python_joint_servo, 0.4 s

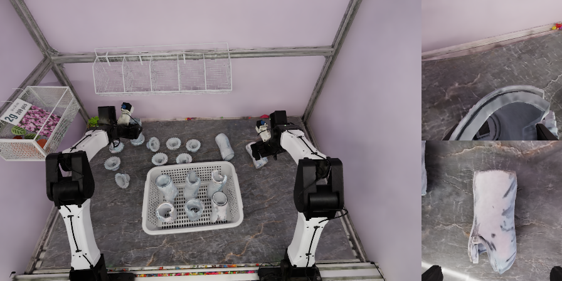R joints 0 111 86 -42 -7 -17, 456 -287 105, 39 12 -92, 30 -95 1, 88. L joints 3 128 100 -15 16 12, 602 287 116, 72 -25 -65, -30 -95 4, 55. Camera -116 -50 876, 64 -1 -77, -3 -100 -1
right.servo_j([-0.001, 1.934, 1.501, -0.735, -0.124, -0.292])
right.gripper.move(0.088)
left.servo_j([0.049, 2.227, 1.746, -0.267, 0.281, 0.209])
left.gripper.move(0.055)

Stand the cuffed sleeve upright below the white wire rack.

right.servo_j([-0.002, 1.937, 1.498, -0.745, -0.127, -0.299])
right.gripper.move(0.089)
left.servo_j([0.045, 2.264, 1.744, -0.204, 0.230, 0.207])
left.gripper.move(0.014)
